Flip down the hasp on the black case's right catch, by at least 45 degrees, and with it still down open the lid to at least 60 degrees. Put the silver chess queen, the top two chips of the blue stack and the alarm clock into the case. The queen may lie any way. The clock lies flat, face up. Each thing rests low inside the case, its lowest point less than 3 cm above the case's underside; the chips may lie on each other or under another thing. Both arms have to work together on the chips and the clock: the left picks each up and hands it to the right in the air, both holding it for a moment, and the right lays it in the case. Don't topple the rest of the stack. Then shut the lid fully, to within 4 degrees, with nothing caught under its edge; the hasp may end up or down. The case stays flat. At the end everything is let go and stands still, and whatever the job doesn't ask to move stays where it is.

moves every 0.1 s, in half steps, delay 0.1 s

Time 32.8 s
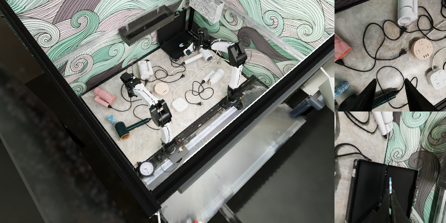C563 R534809556421549536457413523003 L451812443498591542595489528056

R527566578479532480498 L415502440494456512500
R527568578479532480498 L415502440492458513500
R525562553480524482498 L433498452495466513500
R525562553480524482498 L431502453492466513500
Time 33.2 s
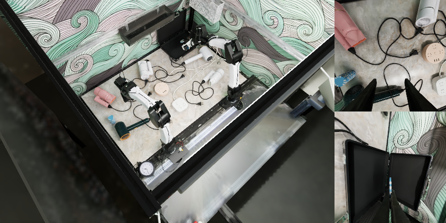C563 R536813569430555546456417533003 L441813436491592539589490544056

R525564558479526483498 L427504451492464513500
R526566572480528482498 L417506443491460511500
R525566551480524485498 L427506451491466511500
R528572548479524483498 L427508453491466511500
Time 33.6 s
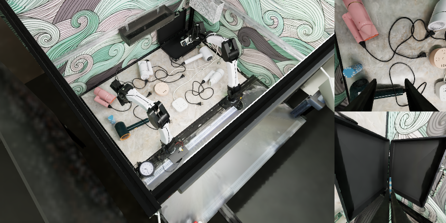C563 R538816581439560552456420540003 L434813430486592535582491557056

R528572551479526483498 L424508453491464511500
R526568570480528482498 L412508446491460511500
R527568550480524485498 L422506454491466511500
R528576541478522486498 L418508447490462510500
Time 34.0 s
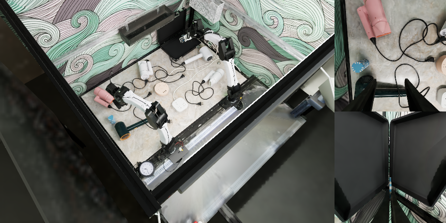C563 R539819592449563558458423547003 L426815424482593531573492567056

R527584535478520486498 L414508442488458511500
R518580536481518486498 L415508440488458511500
R514588524482512488498 L411512430487456509500
R510594510482508491498 L410514426486454507500
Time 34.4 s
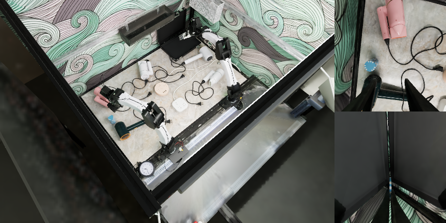C563 R540824600456566561459425552003 L417816419477594527562493578056

R508586502483504492498 L421512435486460507500
R503584505484502494498 L438522445486466507500
R498582508487502495498 L458528456487474506500
R501572504488502496498 L466524465488480508500
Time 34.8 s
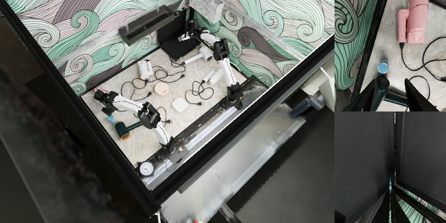C563 R540831602458568560459427555003 L410818413475594521550494586056

R503576501488500496498 L471528472490486507500
R501572502488500496498 L475532474490488507500
R499570506491500497498 L476538473490488507500
R499566506491500497498 L478538471490488507500
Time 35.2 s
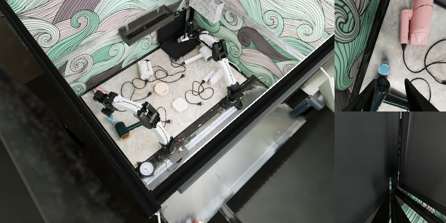C563 R539836604458569559459428555003 L409820413474594521549494587056

R503558498491500497498 L476536473490490507500
R505548497491500497498 L475532474488490508500
R505540494491500497498 L475532474488490508500
R505538494491500497498 L476534473488490508500
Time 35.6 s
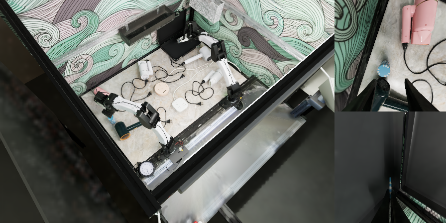C563 R538838604458569559459428556003 L409823413474594521549494587056

R507542493491500497498 L479534473490490507500
R508546490488500496498 L479528473490490507500
R508544490488500496498 L477522474490490507500
R506536491491500497498 L477518474490490507500
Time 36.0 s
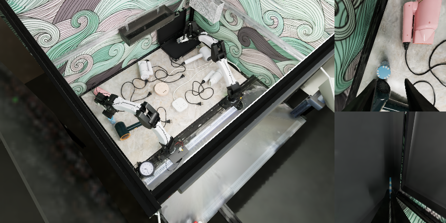C563 R539841604459571558458429557003 L409825413474594521549494587056

R503516493 L479518473490490507500
R499496498 L479516473490490507500
R497490499 L479516473490490507500
R497490499 L483514475489492505500
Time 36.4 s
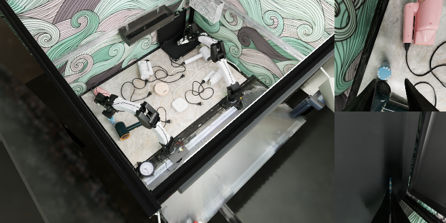C563 R540845604460573556457432559003 L408826412472594519548496588056

R497490499 L488510482493494505500
R497490499 L493504490495496503500
R498490501 L497500495
R498490501
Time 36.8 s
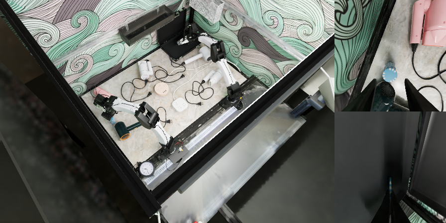C563 R539845603460573555457432559003 L406828409470594515545500589056

R498490501
R498492501
R498490501
R498492501
R498492501
R498492501
R498492501
R498492501
R500492500501500502518 L501504502
R500492500501500502518 L501512502
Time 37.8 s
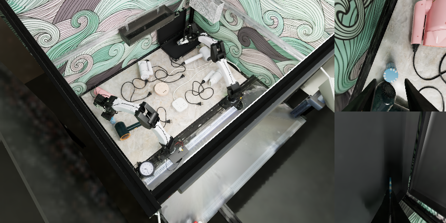C563 R539845603460573555457432559006 L406828409470594515545500589056

R505464494501500502514 L501516502
R513436486 L503520501
R520412479 L503520501
R518420480 L503518501
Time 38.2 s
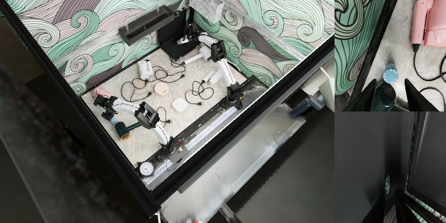C563 R540838602459572556458431559020 L406829409470594515545500589056

R527430469497506502500 L502518499
R535454456491510501500 L502520499
R538478452486512500500 L502518499
R541484447486520507505 L502518499
